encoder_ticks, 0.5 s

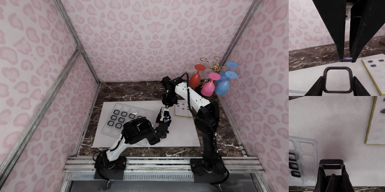R joints 30 123 117 -80 -5 37, 361 -74 136, -1 11 -99, -12 -99 -10, 12. L joints -63 131 53 79 -56 8, 340 -53 95, 99 -13 -2, -13 -99 -12, 47. Camera -117 36 887, 60 6 -79, 4 -100 -5
2392,3445,3374,1134,1989,2474,12,1334,3541,2650,2950,1416,2139,47

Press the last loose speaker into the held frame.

2413,3443,3336,1174,1982,2499,0,1335,3543,2652,2951,1424,2139,4
